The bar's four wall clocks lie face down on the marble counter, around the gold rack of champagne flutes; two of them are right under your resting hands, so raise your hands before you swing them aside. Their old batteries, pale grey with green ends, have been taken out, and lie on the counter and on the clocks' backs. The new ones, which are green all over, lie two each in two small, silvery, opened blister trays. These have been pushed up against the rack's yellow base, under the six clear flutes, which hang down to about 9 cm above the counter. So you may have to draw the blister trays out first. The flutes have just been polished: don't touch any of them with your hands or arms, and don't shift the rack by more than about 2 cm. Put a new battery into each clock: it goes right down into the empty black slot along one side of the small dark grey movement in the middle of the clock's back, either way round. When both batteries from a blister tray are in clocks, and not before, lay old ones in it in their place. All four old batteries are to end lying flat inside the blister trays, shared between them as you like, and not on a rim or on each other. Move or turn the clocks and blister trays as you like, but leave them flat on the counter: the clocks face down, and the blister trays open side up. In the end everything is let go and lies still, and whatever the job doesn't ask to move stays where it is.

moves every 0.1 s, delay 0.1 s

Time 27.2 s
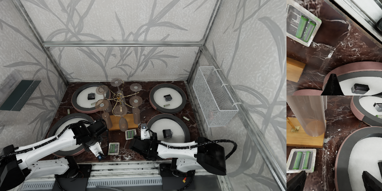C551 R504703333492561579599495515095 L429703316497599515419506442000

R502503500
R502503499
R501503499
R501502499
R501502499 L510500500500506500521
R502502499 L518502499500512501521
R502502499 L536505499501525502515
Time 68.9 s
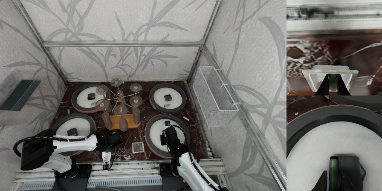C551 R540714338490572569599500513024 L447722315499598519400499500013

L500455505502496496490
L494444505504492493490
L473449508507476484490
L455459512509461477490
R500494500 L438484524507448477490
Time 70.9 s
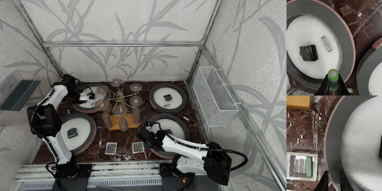C551 R511709322492593535598501519020 L395697395515595527501527404013

R461501490495507500500 L497525551488484504490
R462506490496506500500 L492529536490484500490
R472510494498505502500 L491529511491488499490
R479512498499503504500 L493527501494492500490
R484505502501503506500 L493517497497495501490
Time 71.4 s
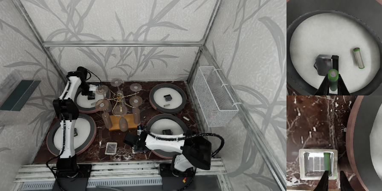C551 R501714317500596529599495515020 L398707415509598517512516402014

R487501502501502506500 L493509502500497501490
R488498501501501505500 L492497509505497502490
R489497501500501504500 L492494511506498502490
R490497500500500504500 L492494510505498502490
R490497500500500503500 L492491510506498502490
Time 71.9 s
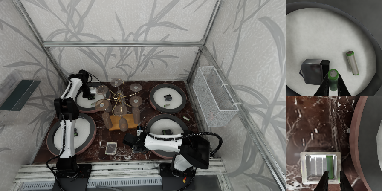C551 R499715317499596529599497513020 L398712412509599511514510402014

R491497500 L493491509505498502490
R492497500 L494492508504499502490
R493496500 L497492505503499501490
R494496500 L499493503
R497498500 L500497501
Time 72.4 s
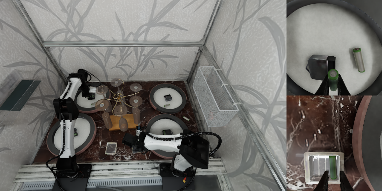C551 R498715317497595530599499513020 L396711415507599515516514402014

L501498500
L501498499
L500498499
L500498499
hold
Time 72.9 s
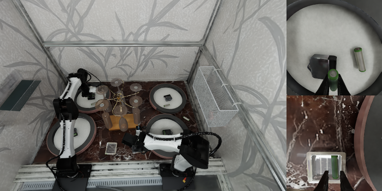C551 R497715317496596529599500513020 L396710415507598516516515402014

L501502499
L501504498
L501504498
L501503498
L500501500
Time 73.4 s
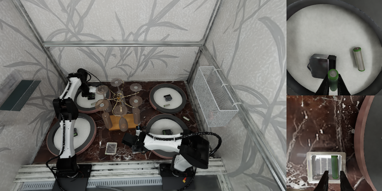C551 R497715317496596529599500513020 L396710415507598516516515402014

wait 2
L498504503
L496507506500498500490
L495510508
L495515508
R499502501500498500500 L496526503496498500490
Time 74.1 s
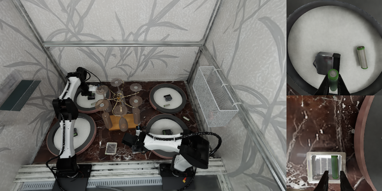C551 R497715317496596529599500513020 L396707417507598520517519403014

R498504502500496500500 L497532498494499500490
R498506502500495500500 L498532498495499500490
R499508502500494500500 L498529499495499500490
R501510500500496499500 L496526499496499500490
R503511500499497498500 L493522501
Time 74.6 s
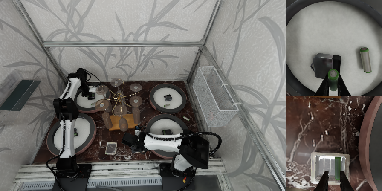C551 R495715318493595530598502518020 L395711417507598519518517403014

R503511500 L491522500
R503511499 L489523498496500500490
R504509499 L492523497496501500490
R505508499 L496522497496501500490
R505507499 L499522497496502500490
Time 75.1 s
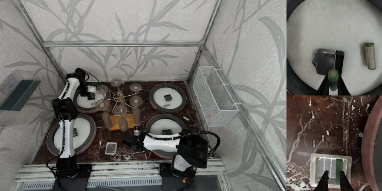C551 R495716318493595530598501519020 L392712418507598519520518404014

R505507499 L501519498497502500490
R506507499 L501518499497502500490
R505506499 L501517499497502500490
R503503499 L501514499
L500513499
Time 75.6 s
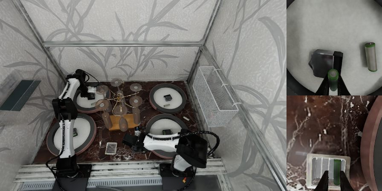C551 R496718318494596529598500520020 L392713417507598518519517403014

L500510499
L501507499
L501507499
L500507499
L500506499
L500506499
L500506499
L500506499
L500506499
L500506499
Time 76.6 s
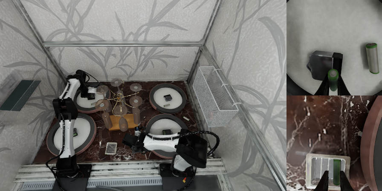C551 R496718318494596529598500520020 L392715417507598518518516403014

L501506499
L500506499
R501501500 L504505499
R502503501 L508503499498501500490
R502504501 L510503499
R501505501 L509503499498501499490
R500505501 L509505497
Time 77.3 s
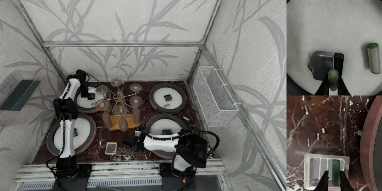C551 R497719318495596529598500519020 L392715418506598518518516403013

R499505501 L509507497
R500506501 L508508497
R499506501 L507509497
R499507501 L505509496
R498508501 L502509496
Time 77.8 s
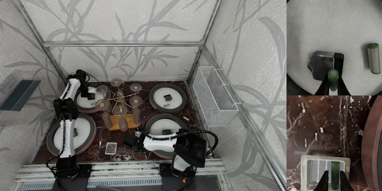C551 R497721317495596529598499519020 L392715418506598518518516403013

R498506501 L500509496
R498503501 L499509495
L501509496
L501509496
L501509496
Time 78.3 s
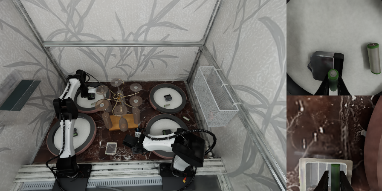C551 R497722318495596529598499519020 L392715418506598518517517403013

L501509496
L501509496
L501509496
L501509496
L501509496
L501509496
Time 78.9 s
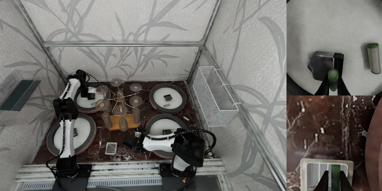C551 R496722318494596529598500520020 L392715418506598518517517403013

L501509496
L501509496
L501509496
L501509496
R500500500500501500480 L501505496
R501500500500500500480 L501500497
R503501499500500499487 L502497497
R503501499500500499487 L504494497
R503495499500501499487 L508493497
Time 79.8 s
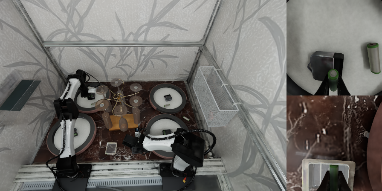C551 R496722318493595529598501520013 L392715418506598517517516403013

R503490499 L511492496
R502480499 L511493496
R502470500 L510494496
R505451506503503503490 L510496496
R509437512507506507490 L510497496
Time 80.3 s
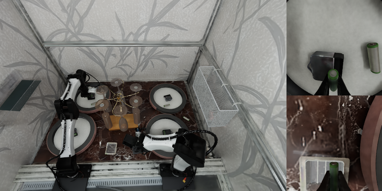C551 R497719317496596528598498519013 L392715418506598516517515403013

R529448530511514511490 L510498496
R547465546515521513490 L510499496
R554483562514524510490 L510500496
R546490569512521508490 L510501496
R532485577511518507490 L510503496
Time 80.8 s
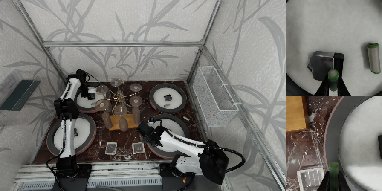C551 R514706331493591540599510493014 L392715418506598517517516403013

R525483580510516506490 L510504496
R522480583510516504490 L510505496
R520476587512518503490 L510506496
R523477589513522501490 L510507496
R527480588513525498490 L510508496
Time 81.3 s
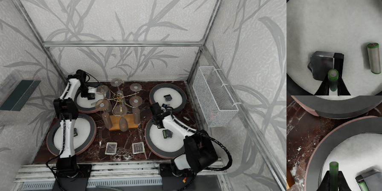C551 R530706360506590544592511463014 L392715418506598518517516403013

R530481589513528496490 L510508496
R532481589514530494490 L510508496
R531480589513531494490 L510508496
R531480586512531494490 L510508496
R531480581510532494490 L510508496
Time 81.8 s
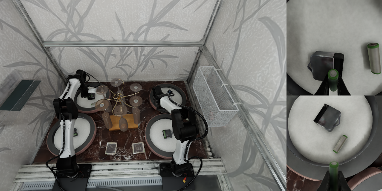C551 R541705394527585546575511435014 L392715418506598518517517403013

R532481576509533495490 L510508496
R529487559507530496490 L510508496
R527493542505527497490 L510508496
R520504515501519497490 L510508496
R512510501500512497490 L510508496
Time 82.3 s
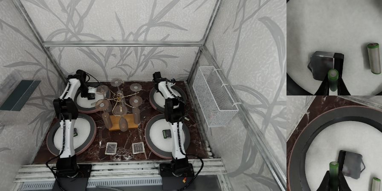C551 R551704424544580541549516415014 L392715418506598518517517403013

R507506493500507497490 L510508496
R505499497502505497490 L510508496
R504493501503503497490 L510508496
R503491502504503497490 L510508496
R503491502503502497490 L510508496
